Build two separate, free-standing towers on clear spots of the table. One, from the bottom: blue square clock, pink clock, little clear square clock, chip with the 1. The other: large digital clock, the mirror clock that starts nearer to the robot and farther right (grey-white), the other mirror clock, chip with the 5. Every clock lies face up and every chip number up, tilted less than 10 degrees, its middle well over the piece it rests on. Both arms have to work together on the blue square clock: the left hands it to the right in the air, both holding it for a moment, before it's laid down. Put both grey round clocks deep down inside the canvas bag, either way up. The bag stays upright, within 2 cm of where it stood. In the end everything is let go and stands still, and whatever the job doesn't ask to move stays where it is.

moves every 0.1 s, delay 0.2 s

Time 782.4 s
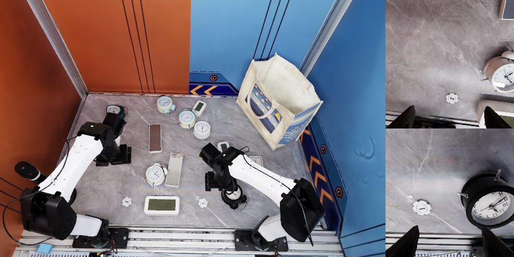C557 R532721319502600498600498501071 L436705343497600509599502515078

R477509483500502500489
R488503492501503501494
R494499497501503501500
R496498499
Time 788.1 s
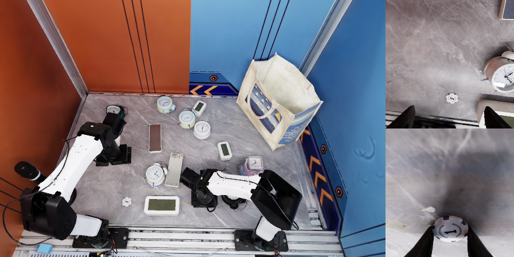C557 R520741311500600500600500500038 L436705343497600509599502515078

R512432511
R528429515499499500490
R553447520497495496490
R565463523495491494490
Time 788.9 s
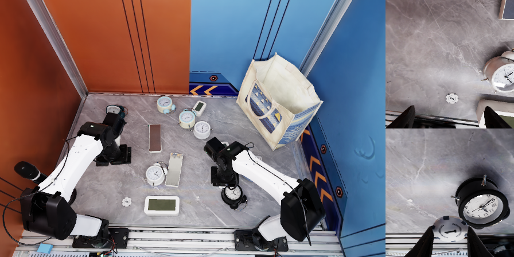C557 R540717325502600498600498496038 L436705343497600509599502515078

R557478539501490501490
R556481540500491501490
R549487536500492500490
R541491532501494500490
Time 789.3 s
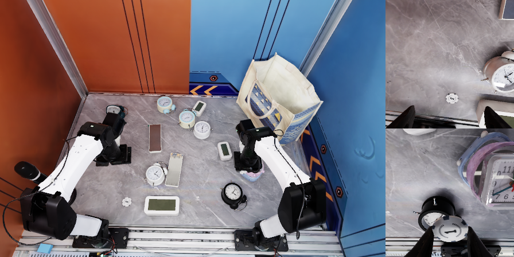C557 R562711339501600498600499497038 L436705343497600509599502515078

R525498519501495500490
R512503510500497501490
R502502504
R499500504
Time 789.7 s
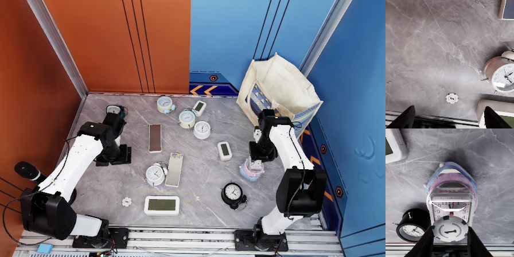C557 R576711348501600497600499498038 L436705343497600509599502515078

R498498503
R498498503
R498498502
R498498502
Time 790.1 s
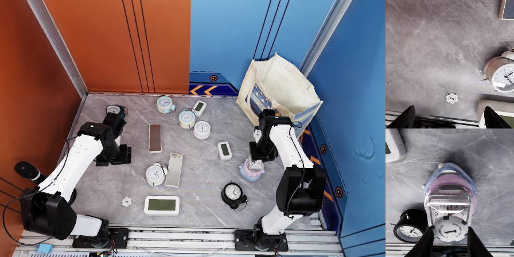C557 R576711348501600497600499499038 L436705343497600509599502515078

R498498502
R499498502
R499498502
R499498502
R499498502
R499498502
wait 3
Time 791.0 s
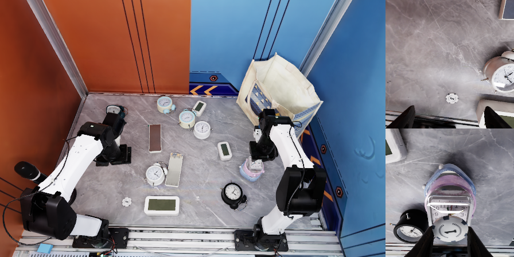C557 R576711349501600498600499500038 L436705343497600509599502515078

hold
R500503501501500500490
R500506503
R499510503
R499514501
R499515497
R500515493
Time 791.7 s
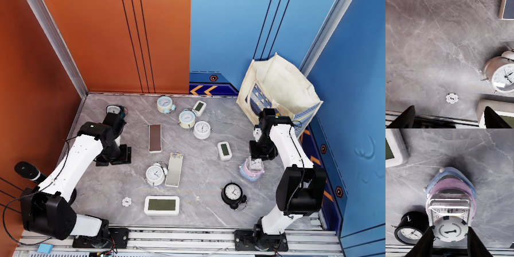C557 R576711350501600500600499500038 L436705343497600509599502515078

R500511494
R500508495
R500505496
R500505495
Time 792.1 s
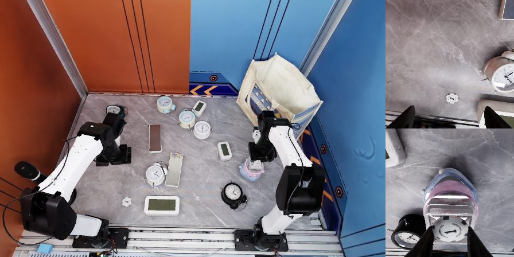C557 R576714350501600499600499500038 L436705343497600509599502515078

R500505494498501500522
R500505494498501500522
R500504495498501500515
R500502497
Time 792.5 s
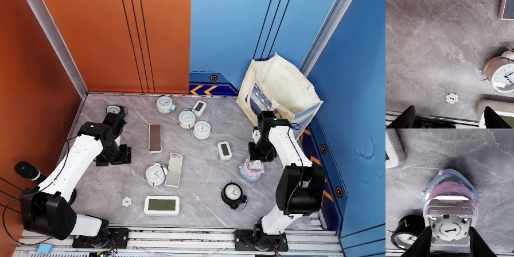C557 R576715350501600499600499500051 L436705343497600509599502515078

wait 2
R500491500 L507502504
R500482502501500500500 L514504509501499499500
R500464503 L531510517500501499500
R500448504 L547514525499502499500
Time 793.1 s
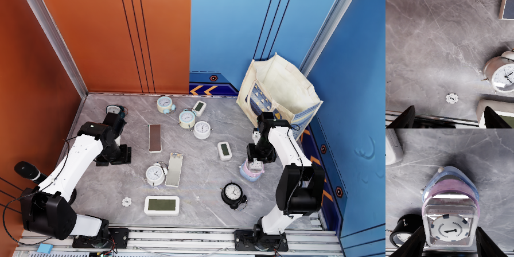C557 R576715349501600498600499500058 L436705343497600509599502515078

R500452500 L560518531499504499500
R500464493497500500500 L565519533498504498500
R500482487495500500500 L565520531498504499500
R500490489495500500500 L565519530497505499500
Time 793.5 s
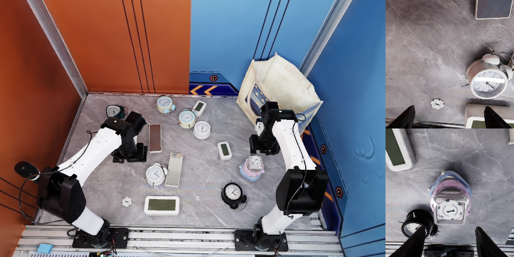C557 R576702352501600503600499500058 L452711349497600505600503507078

R500495494 L563519528496505500500
R500495498 L562520527496505500500
R500495501 L552518522496504501500
R500495502 L543516517495504501500
